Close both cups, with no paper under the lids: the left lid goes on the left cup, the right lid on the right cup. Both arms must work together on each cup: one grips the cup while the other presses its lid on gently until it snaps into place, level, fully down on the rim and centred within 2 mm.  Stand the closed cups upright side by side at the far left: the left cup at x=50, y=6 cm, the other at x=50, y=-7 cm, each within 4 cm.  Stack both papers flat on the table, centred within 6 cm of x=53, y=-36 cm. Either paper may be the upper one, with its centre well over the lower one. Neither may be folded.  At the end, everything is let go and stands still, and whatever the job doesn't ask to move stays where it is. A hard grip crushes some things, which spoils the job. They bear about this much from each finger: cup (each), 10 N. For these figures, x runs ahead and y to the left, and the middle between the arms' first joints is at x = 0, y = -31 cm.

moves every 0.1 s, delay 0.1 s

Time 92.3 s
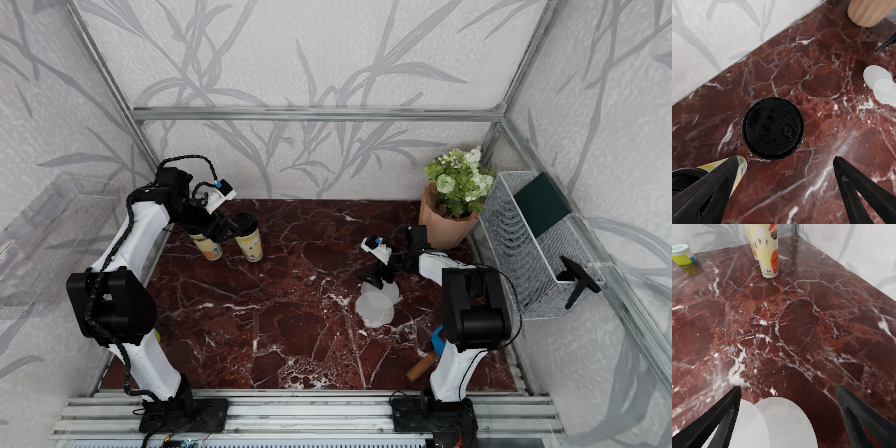C550 R525701379426559532539500592094 L424669393549577541571492430093

R530504479495497494500 L483463484512487499500
R529504479495497494500 L480465483512486500500
R530502481496498494500 L479468479510485500500
R523500485497498496500 L480467481511486500500
R513497488498497498500 L483468486511488500500
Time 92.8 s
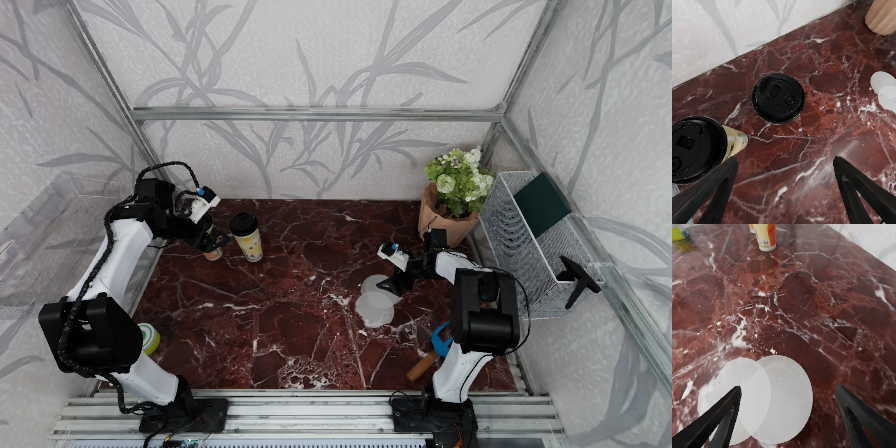C550 R539704374431566530540501592094 L416665384541577549582494443093

R505496491498497499500 L485472488510490500500
R503495492 L487474491510491500500
R502496493 L490475492510493501500
R502495494 L493475494510495501500
R501495495 L494474495510495500500
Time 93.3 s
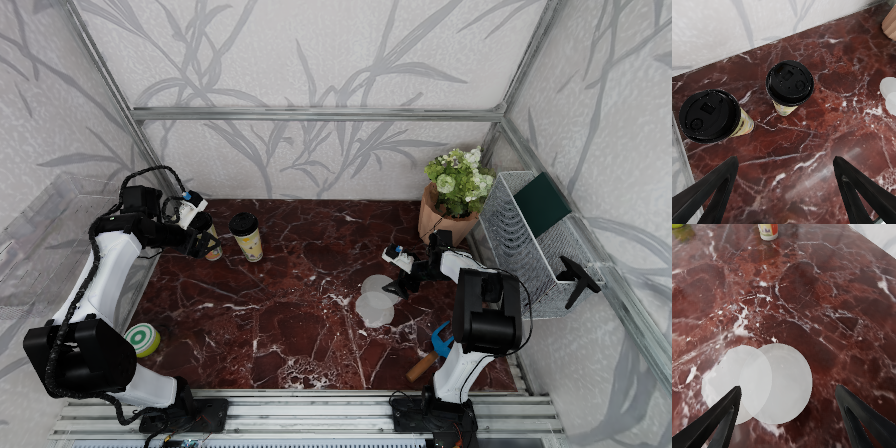C550 R541705373432568528538500592094 L412664379534578553587495451093

R500494496 L494475495510495500500
R499494496 L493476494510495500500
R499494496 L494475494510496500500
R499494496 L495475496510497500500
R499494497 L497476498510498500500
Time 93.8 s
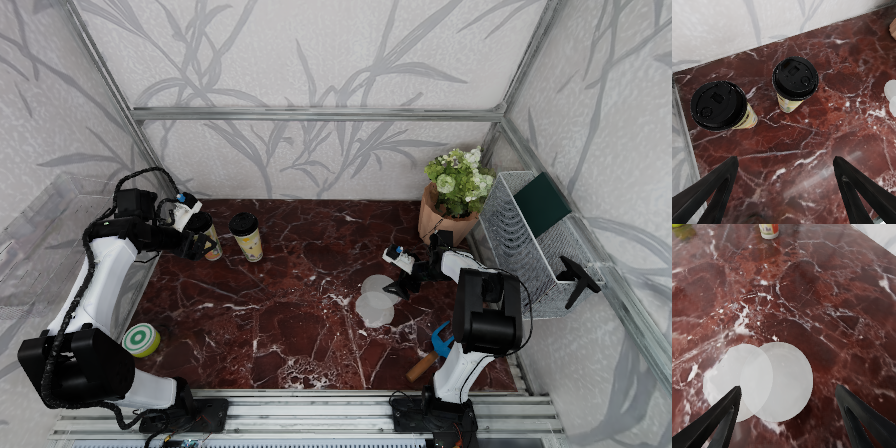C550 R541705372432568527538501593094 L410663377531578555589495456093

R499495498 L499478499509499500500
R498496499 L500479499509499500500
R498498499 L500478499509499500500
R498498500 L500478499509500500500
R498499500 L500479500509500500500
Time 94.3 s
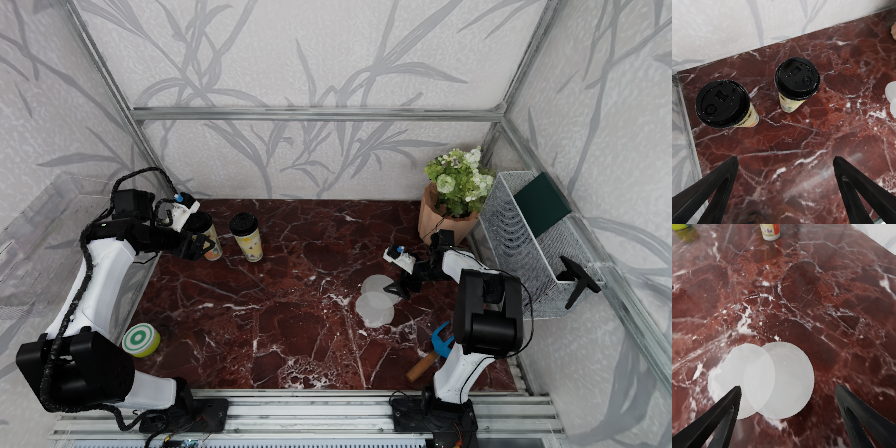C550 R541704372432568526538502593094 L409661376530576557590496457093

L501485502507500500500
L502493503504501500500
L502499503
L502501501
L502502501
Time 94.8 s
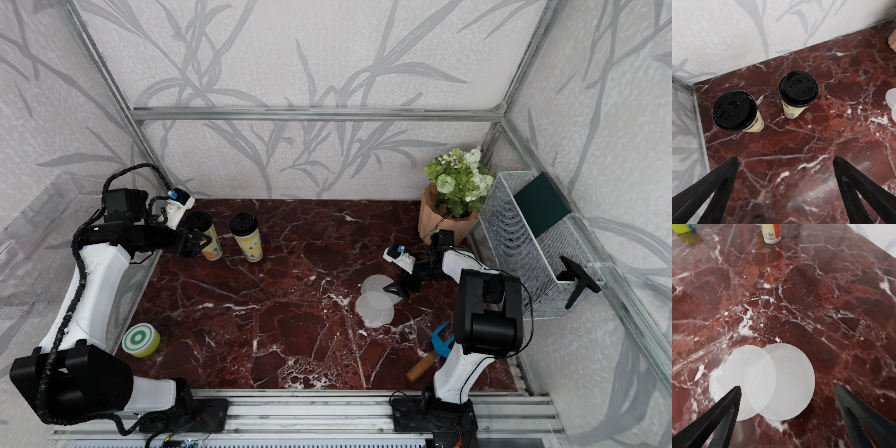C550 R540703371431567526537502593094 L409657377529573562590500457093

L502502500
L501502500
L501502500
L501502500
L501502500
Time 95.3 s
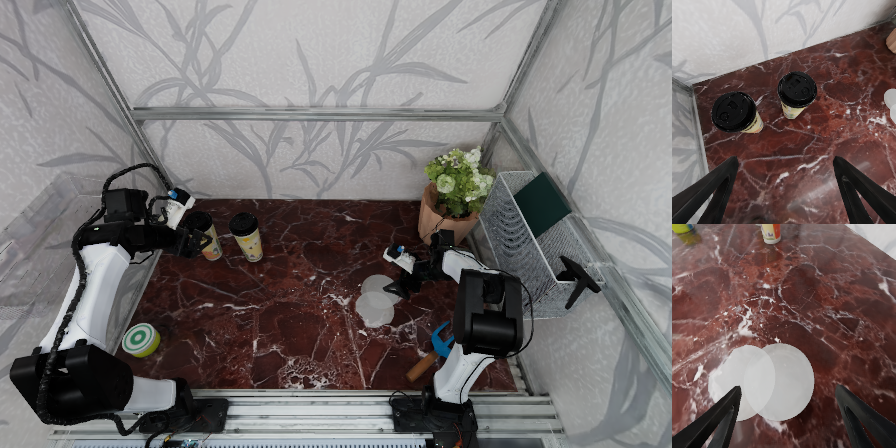C550 R541703372431567527537502593094 L409657377530573562590499457093

L500502500
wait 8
R498507501
R496513503501500501500
R492525506502501503500
R489533507502501505500
R488532507501501505500
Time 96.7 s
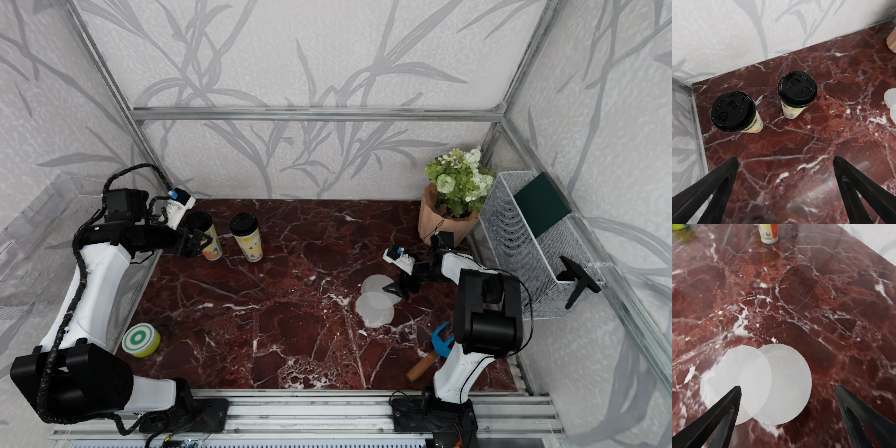C550 R540708373431566529538499592094 L409657377530573562590499457093

R489528508501500504500
R492522509502501504500
R493521508501500503500
R494518503
R495517501
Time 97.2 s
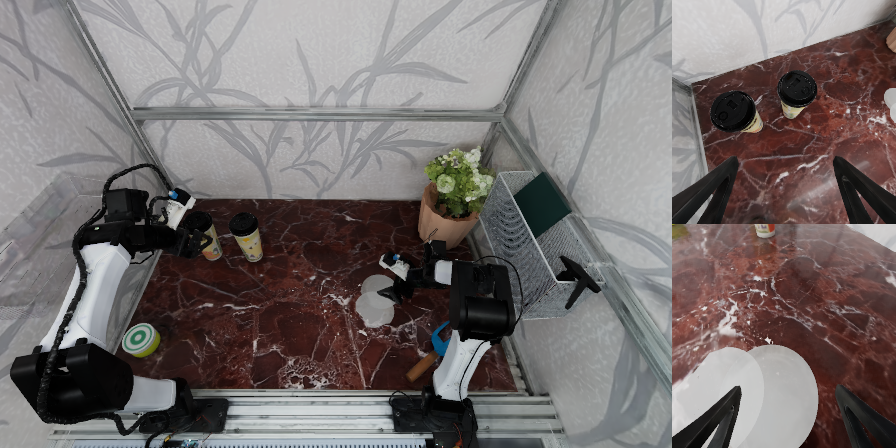C550 R538715375429563531539499592094 L409657377530573561590499457093

R496516499
R496518497
R496519496497500501500
R496516496497500501500
R496515497497500501500
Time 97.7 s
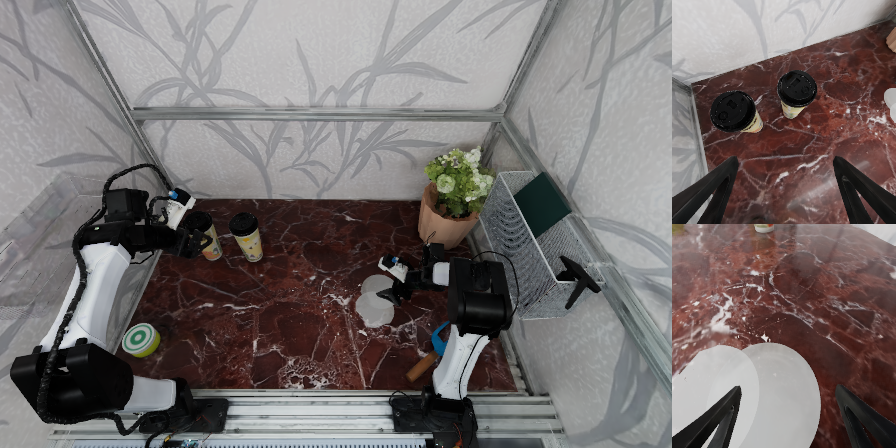C550 R538718375429563532539498592094 L409657377530573561590499457093

R497516497497500501500
R497516496496500501500
R497514495496500501500
R497511496496500501500
R497511496496500500500
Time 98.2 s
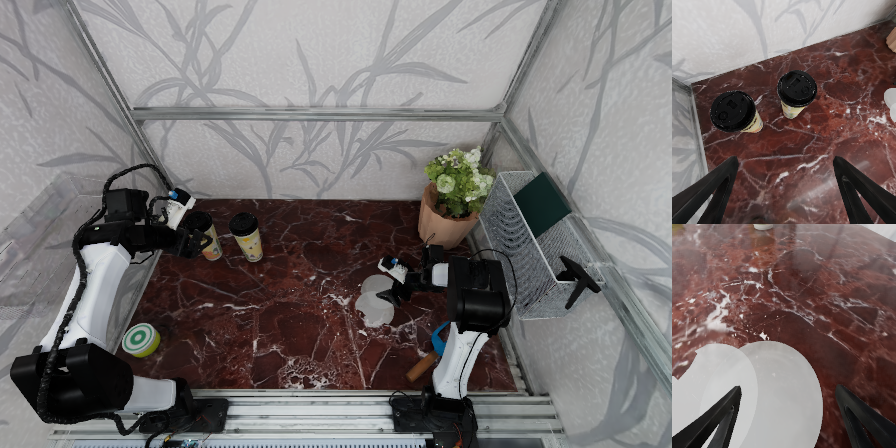C550 R538720376429562532539498592094 L409657377530573561590499457093

R497511496496500500500
R497511496496500500500
R497510496497500500500
R498510496
R499509496
